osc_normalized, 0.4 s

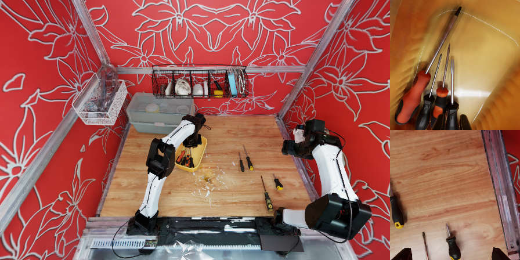R 292 -394 215, 41 -11 -91, -24 -97 1, 70. L 407 107 89, 10 7 -99, 10 -99 -6, 13. Camera -124 78 890, 64 1 -77, 0 -100 -1

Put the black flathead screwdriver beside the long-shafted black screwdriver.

[0.000, 0.000, 0.000, 0.000, 0.000, 0.000, -0.50, 0.015, 0.041, -0.193, -0.077, 0.010, -0.137, 0.74]
